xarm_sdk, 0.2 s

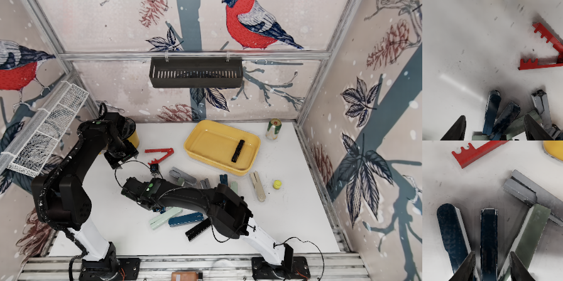R 273 150 75, 60 6 -80, 13 -99 2, 35. L 363 289 157, 16 -1 -99, 64 -76 11, 60. Camera -128 -54 869, 65 -1 -76, -1 -100 0
right.set_servo_cartesian([272.5, 150.1, 75.4, 178.3, -36.8, 8.3])
right.set_gripper_position(323)
left.set_servo_cartesian([363.4, 289.3, 156.6, 173.6, -7.0, 40.7])
left.set_gripper_position(559)

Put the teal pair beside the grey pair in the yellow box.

right.set_servo_cartesian([273.1, 148.7, 75.8, 178.1, -36.8, 8.2])
right.set_gripper_position(322)
left.set_servo_cartesian([362.5, 289.1, 154.3, 173.9, -6.7, 40.5])
left.set_gripper_position(561)
